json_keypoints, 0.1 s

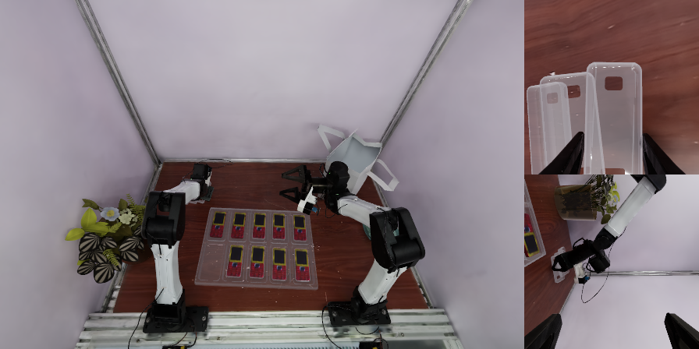R 364 -61 265, 2 100 -1, 2 1 100, 94. L 510 291 27, 52 14 -84, -18 -95 -27, 52. Camera -127 56 903, 65 -5 -76, -4 -100 3
{"right": {"points": [361.7, -181.1, 266.2, 363.3, -61.9, 207.8, 365.4, -60.5, 321.6]}, "left": {"points": [448.0, 273.6, 128.4, 503.7, 256.8, 17.4, 516.4, 325.0, 37.0]}}

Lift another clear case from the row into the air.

{"right": {"points": [361.7, -181.1, 266.3, 363.1, -61.9, 208.0, 365.5, -60.5, 321.5]}, "left": {"points": [443.5, 274.7, 163.2, 506.9, 258.0, 56.8, 517.9, 324.0, 75.7]}}
